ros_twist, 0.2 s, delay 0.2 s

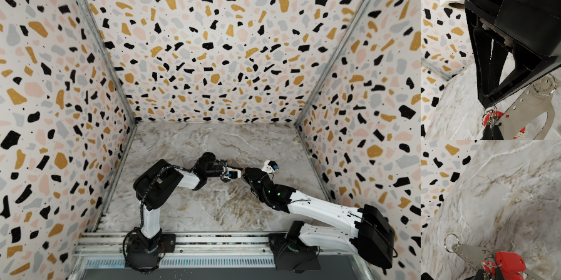R 276 -126 157, 87 12 -49, -32 -62 -72, 10. L 285 -88 146, 15 -97 -16, -76 -1 -65, 2. Camera -144 77 874, 64 -3 -76, -1 -100 3

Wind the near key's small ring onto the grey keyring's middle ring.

right_twist: {linear: {x: 0.000, y: 0.000, z: 0.000}, angular: {x: 0.00, y: 0.00, z: 0.00}}
right_gripper: {position: 0.009}
left_twist: {linear: {x: 0.000, y: 0.000, z: 0.000}, angular: {x: 0.00, y: 0.00, z: 0.00}}
left_gripper: {position: 0.000}
